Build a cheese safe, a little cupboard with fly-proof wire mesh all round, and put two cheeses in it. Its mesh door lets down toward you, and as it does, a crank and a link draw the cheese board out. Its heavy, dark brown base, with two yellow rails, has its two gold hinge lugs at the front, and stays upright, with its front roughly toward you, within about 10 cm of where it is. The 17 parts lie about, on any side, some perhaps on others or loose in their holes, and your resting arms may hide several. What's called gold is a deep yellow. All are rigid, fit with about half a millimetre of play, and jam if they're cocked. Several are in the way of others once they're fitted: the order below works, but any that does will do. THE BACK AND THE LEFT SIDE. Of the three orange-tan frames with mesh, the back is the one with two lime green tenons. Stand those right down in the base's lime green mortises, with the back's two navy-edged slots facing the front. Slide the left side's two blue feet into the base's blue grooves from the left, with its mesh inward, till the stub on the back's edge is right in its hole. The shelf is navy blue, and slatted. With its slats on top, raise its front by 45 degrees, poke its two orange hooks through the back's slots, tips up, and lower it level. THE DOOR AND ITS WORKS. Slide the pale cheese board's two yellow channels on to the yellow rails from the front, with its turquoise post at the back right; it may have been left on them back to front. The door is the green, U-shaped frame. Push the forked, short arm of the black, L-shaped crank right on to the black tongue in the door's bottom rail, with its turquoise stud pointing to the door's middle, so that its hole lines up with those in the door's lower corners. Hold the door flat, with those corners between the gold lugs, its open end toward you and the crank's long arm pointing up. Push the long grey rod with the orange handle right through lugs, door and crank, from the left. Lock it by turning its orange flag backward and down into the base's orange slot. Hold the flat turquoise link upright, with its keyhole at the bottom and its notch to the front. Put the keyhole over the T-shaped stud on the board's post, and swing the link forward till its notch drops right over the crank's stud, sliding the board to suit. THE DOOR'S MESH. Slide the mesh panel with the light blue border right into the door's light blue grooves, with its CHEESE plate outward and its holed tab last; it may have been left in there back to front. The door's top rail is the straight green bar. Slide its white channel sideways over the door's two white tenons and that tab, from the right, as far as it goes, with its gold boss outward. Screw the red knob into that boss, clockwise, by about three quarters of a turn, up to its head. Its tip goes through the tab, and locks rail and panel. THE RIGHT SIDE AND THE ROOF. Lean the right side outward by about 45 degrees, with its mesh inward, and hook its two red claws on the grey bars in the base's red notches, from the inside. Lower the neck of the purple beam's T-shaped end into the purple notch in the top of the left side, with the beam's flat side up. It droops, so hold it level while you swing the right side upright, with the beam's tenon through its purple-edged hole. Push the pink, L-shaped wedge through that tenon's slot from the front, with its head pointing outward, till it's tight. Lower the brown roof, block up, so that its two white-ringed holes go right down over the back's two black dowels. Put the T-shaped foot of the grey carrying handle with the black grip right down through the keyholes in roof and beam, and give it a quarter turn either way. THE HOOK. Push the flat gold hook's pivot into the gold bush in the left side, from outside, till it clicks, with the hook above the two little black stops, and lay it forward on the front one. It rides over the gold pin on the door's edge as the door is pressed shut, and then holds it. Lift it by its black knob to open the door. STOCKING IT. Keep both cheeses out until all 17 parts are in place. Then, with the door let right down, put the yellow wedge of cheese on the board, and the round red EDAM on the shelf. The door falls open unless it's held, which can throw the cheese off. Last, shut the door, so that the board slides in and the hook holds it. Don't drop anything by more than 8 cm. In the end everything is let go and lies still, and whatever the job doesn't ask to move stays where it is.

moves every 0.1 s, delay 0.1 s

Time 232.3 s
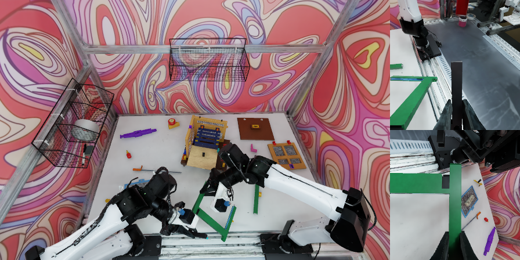C551 R505672314425563480434433534014 L499667279578546458457491410012

L505499513503500500490
L503500512503500500490
L502500509
L500501505
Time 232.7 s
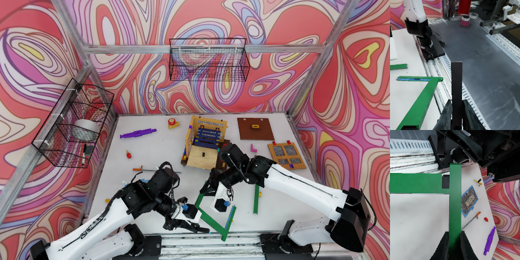C551 R505672314425563480434433534014 L501667283578547459457492410012

L500500505502501500490
L500500505
L501499507502500500490
L500500506
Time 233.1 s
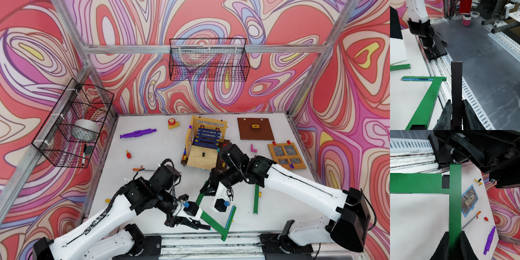C551 R505672314425563480434433534014 L502667285578548460457494410012

L499500503
L499501501
L498501500
L498501500
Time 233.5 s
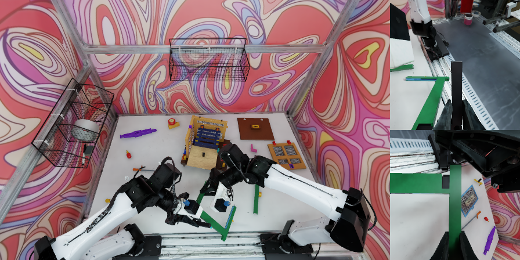C551 R505672314425563480434433534014 L502667286578548460457496410012

L498501500
L498501499
hold
hold
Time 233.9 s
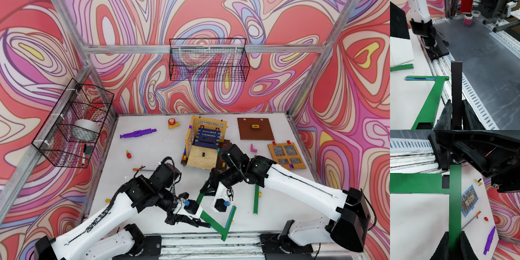C551 R505672314425563480434433534014 L502667286578548460457496410012

hold
hold
hold
L498500498501501499490
L495501496
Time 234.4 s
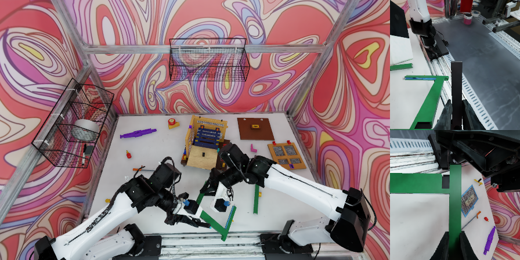C551 R505672314425563480434433534014 L501667286578548460457495410012

L495501496502501498490
L496502497
L497503497
R501502500 L499505500
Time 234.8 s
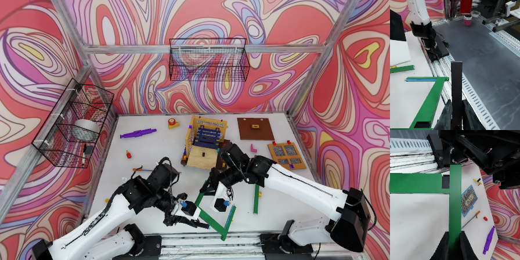C551 R505671314425563481435432534014 L501666286579547461456499410012

R501502499 L500505502
R501502499 L501505503
R501502499 L502505504
R501502499 L502504503
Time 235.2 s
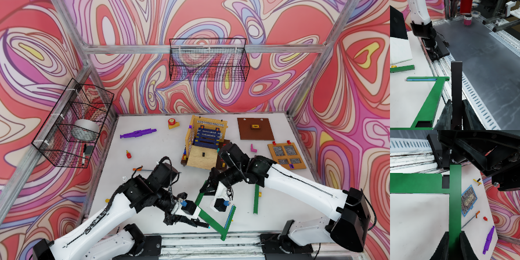C551 R505671314425563481435432534014 L501667286579547460456498410012

R501502499 L501502503
R501502499 L501501502
R501502499
R501502499
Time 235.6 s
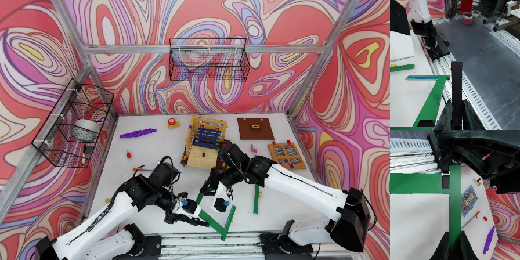C551 R505671314425563481435432534014 L501667287579548460456498410012

R501502499
R501502500
hold
hold
hold
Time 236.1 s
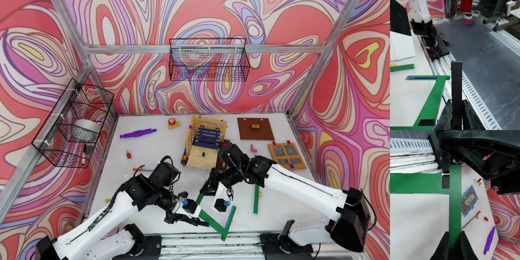C551 R505672314425563480434433534014 L501667287578548460456497410012

hold
L501499501
L501500502
L502500503
L501500503
L501499503
L501499503
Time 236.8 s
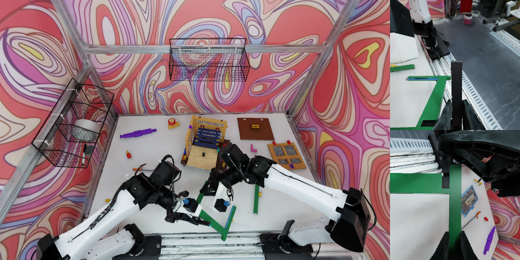C551 R505672314425563480434433534014 L502667288578548460456497410012

L501500503
L501500503
L501499503500500500490
L501499502
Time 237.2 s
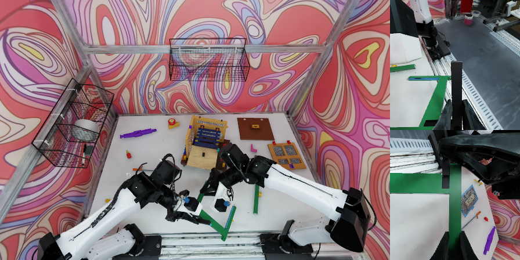C551 R505672314425563480434433534014 L502667288578548460456497410012

L500499502
L500499502
L500499502
hold
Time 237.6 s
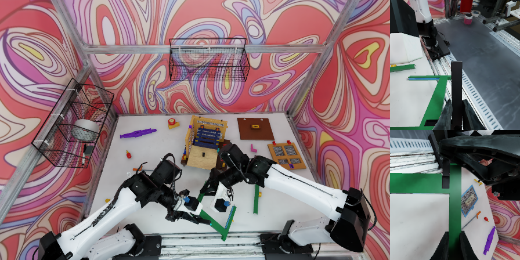C551 R505672314425563480434433534014 L502667289578548459456497410012

hold
L503499507503500500490
L506499511505499500490
L507499513506499499490
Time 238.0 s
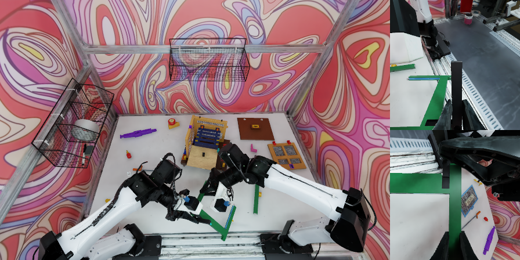C551 R506672314425563481434433534014 L502667289578548459456496411012

L507499514507499499490
R499499498 L508499516507499498490
R498499498 L508498516507499498490
R498499497 L508498514507499498490
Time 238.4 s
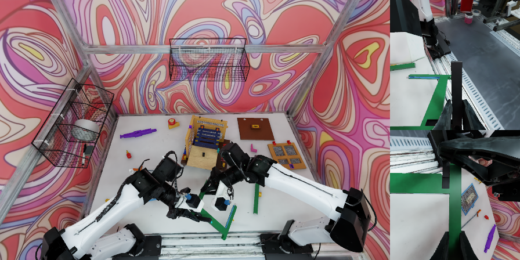C551 R506672316425564482435433535014 L503667291577549459456495411012

R497499495 L507498513508499497490
R497499495 L506498509506500498490
R497499495 L505499506505500498490
R497499495 L504499503503501499490
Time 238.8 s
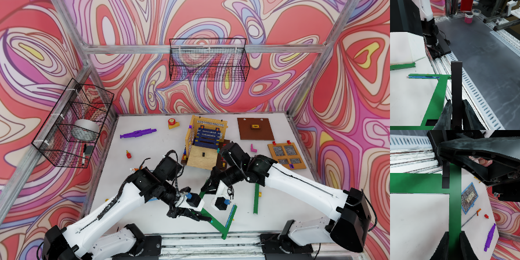C551 R506672316425564482435433535014 L503667291577549459455494411012

R497499495 L504500503503500499490
R497499495 L504500503503500499490
R497500495 L504500504503500498490
R497499495 L504500504503500498490
R497500496 L504500504503500498490
R497499496 L504500504503500499490
R497499496 L504500504503500498490
R497499496 L504500504503500498490
R498500496 L504500504504500498490
R498500496 L505500509507500498490
R498499496 L506499513510500497490
R498499496 L507499517513500496490
